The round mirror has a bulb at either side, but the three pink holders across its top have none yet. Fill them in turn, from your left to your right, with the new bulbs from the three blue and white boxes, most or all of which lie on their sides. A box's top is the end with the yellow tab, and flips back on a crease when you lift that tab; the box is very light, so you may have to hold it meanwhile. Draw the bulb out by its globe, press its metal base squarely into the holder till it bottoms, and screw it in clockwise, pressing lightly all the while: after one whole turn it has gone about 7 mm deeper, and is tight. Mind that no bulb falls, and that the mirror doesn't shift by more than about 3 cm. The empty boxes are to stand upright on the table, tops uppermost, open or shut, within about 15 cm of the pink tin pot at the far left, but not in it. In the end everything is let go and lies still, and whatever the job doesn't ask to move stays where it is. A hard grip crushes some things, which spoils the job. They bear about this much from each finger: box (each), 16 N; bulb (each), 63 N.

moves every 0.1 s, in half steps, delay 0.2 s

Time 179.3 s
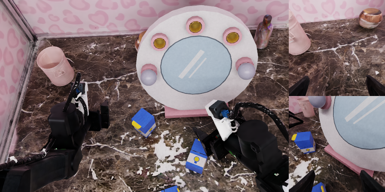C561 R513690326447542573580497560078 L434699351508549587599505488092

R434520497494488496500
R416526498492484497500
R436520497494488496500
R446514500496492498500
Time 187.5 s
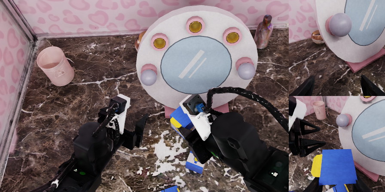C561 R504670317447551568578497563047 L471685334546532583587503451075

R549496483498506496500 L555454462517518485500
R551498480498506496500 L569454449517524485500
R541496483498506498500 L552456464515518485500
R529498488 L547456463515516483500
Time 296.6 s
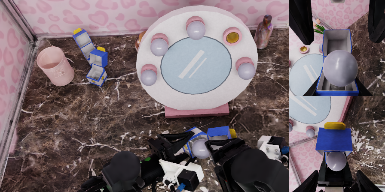C561 R514664295453563561528577442066 L508672305584516552523577441046

R477520544516512505500
R483510539515510507500
R490498529511506507485
R499498520508506503485
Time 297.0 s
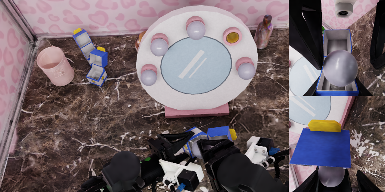C561 R510670299455560566526580445066 L508672305584516552523577441046

R503500514506504502491
R505504512504504500500
R507508512
R507508510
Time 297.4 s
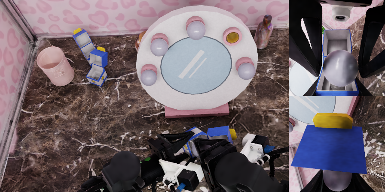C561 R508669300453557568523582448051 L508672305584516552523577440046

R507508510502504498485
R507506508502504498485
R504502504502502498492
R504504502500502498494
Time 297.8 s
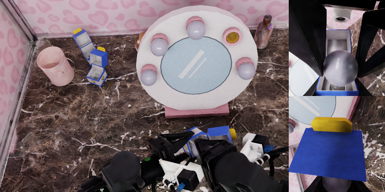C561 R508669301453556568523582448043 L508672305584516552523577440046

R504504502500502498494
R504504502500502498494
R511494491500502498504
R521486478
R531470462
R542458449
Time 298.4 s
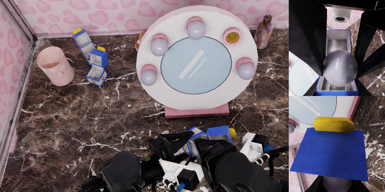C561 R508669301453556569523583449042 L508672305584516552523577440046

R540426449
R531396454
R520380467 L498504500
R518390471 L498504500
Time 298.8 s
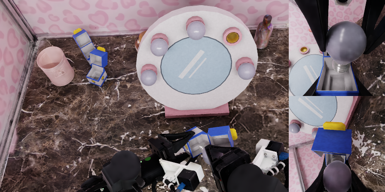C561 R513662296455556570524583449042 L508672305584515552523577440046

R518442475516474465500 L498504500
R513480479537448429500
R507502481555426400500 L498504500
R501498484564414387500
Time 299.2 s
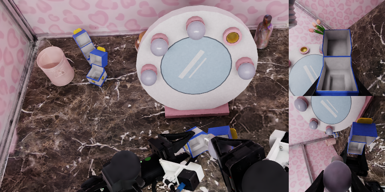C561 R515646293455554572529584455042 L508672305584515552523577440046

R497492486570408383500 L498504500
R495490488574404382500
R495484488574402382500
R493480488576400382500
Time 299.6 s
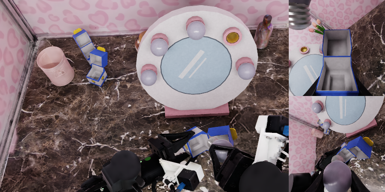C561 R516649292459557571580560498042 L508672305584515552523577440046

R493480488576400382500
R493480488576400384500
R501480518558430410500
R509478545542460437500
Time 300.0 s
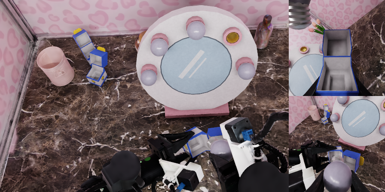C561 R517650292460557572587499550042 L508672305584516552523577440046

R515478569529486460500
R514470579524496474500
R510460582523500484500
R500454562522498494500
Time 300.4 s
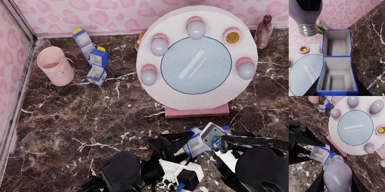C561 R522653300469558575567457560042 L508672305584516552523577440046

R498454562522500496500
R501454568522502496500
R508456584524506492500
R503456568522504496500
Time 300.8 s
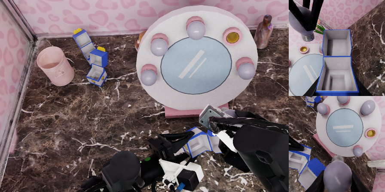C561 R526653311479556580563445555042 L508672305584516552523577440046

R501452568524502496500
R501448574524504496500
R508450588526508494500
R501452572524504496500
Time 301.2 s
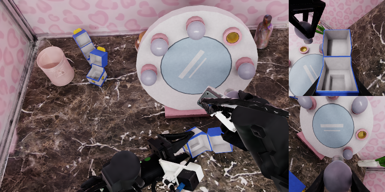C561 R530653323489552585560436548042 L508672305584516552523577440046

R501452570524502496500
R499448568524502498500
R499450572524504498500
R496452562522502500500
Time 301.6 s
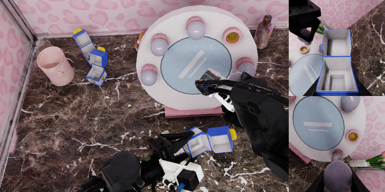C561 R534653334498547588556428540042 L508672305584516552523577440046

R494452551520500503500
R489454543519498507500
R485456537517498509500
R482460533515496509500
